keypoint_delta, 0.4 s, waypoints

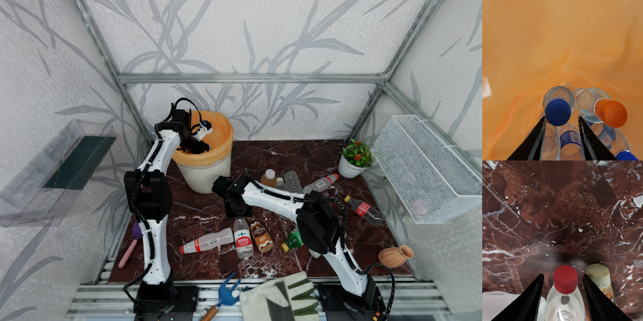R -12 759 330, -4 100 8, 99 2 17, 53. L -172 638 591, 34 85 41, 78 -1 -62, 44. Camera 795, 0 77 64, 100 0 0

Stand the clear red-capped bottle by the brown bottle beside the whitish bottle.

R498504502555501507451499490 L514416454478495549451489520
